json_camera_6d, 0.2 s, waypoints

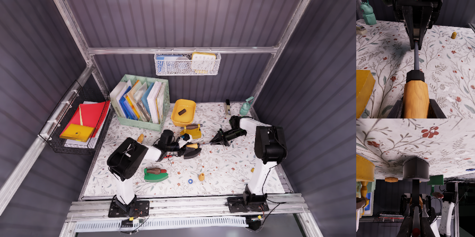R 208 149 887, -84 45 30, 19 77 -60, 8. L 83 170 877, 93 6 35, 19 75 -63, 28. Camera 883, 0 -63 -78
{"right": {"position": [0.208, 0.149, 0.887], "rotation": [0.506, 0.448, 0.737, 0.194, 0.773, -0.604], "gripper": 0.008}, "left": {"position": [0.083, 0.170, 0.877], "rotation": [0.301, -0.660, -0.688, 0.191, 0.749, -0.635], "gripper": 0.028}}

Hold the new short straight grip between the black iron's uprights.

{"right": {"position": [0.215, 0.145, 0.888], "rotation": [0.502, 0.474, 0.724, 0.176, 0.763, -0.622], "gripper": 0.000}, "left": {"position": [0.083, 0.168, 0.877], "rotation": [0.290, -0.648, -0.704, 0.191, 0.760, -0.621], "gripper": 0.017}}
